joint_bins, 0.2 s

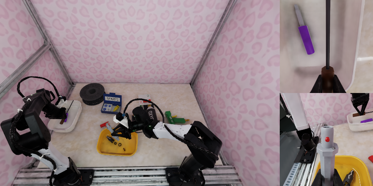R joints 48 92 47 21 -50 -2, 179 89 179, -18 95 -27, 96 10 -28, 17. L joints 28 102 79 -61 9 31, 322 447 102, 16 -8 -98, -7 -100 7, 18. Camera -105 -28 828, 66 -4 -75, -2 -100 3

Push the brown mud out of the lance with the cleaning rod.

128 128 128 128 128 128 0 128 133 113 151 127 127 0
